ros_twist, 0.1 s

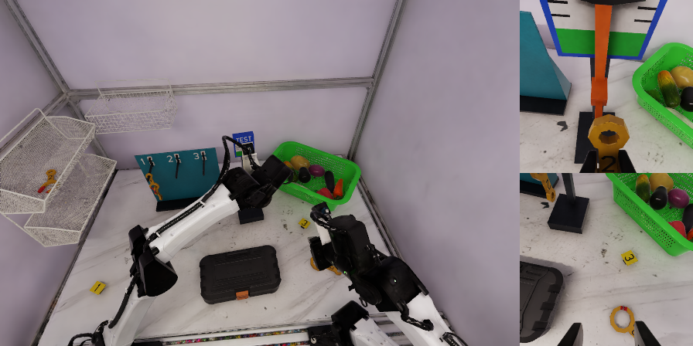R 191 -239 231, 74 16 -65, 29 -95 9, 38. L 395 -76 266, 84 8 -54, 13 -99 7, 12. Camera -126 -65 822, 69 -5 -72, -8 -100 -1

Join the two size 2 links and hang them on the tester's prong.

right_twist: {linear: {x: 0.001, y: -0.001, z: -0.005}, angular: {x: 0.00, y: 0.00, z: 0.00}}
right_gripper: {position: 0.038}
left_twist: {linear: {x: 0.000, y: 0.000, z: 0.000}, angular: {x: -0.01, y: 0.03, z: 0.04}}
left_gripper: {position: 0.000}
